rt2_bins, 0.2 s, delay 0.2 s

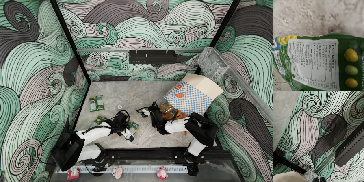R 342 -86 171, 99 -9 -11, 14 52 84, 3. L 190 128 43, 28 -36 -89, -58 68 -46, 29. Camera -153 60 887, 65 0 -76, 0 -100 0

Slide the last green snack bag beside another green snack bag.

0 128 128 128 128 128 128 255 127 135 129 133 132 133 175
